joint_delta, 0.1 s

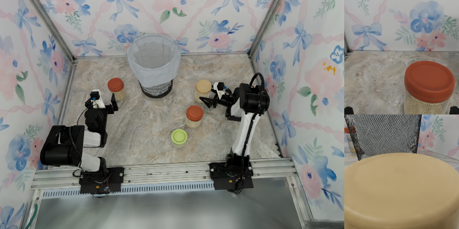R joints -11 129 43 80 -71 -7, 412 -225 56, 51 86 -5, 86 -51 -1, 83. L joints -3 84 10 69 -5 1, 360 301 133, 99 4 -9, 4 -100 -1, 94. Camera -181 -6 938, 47 -3 -88, -5 -100 1

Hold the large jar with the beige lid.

R508415483428523493487 L496437516397516496500
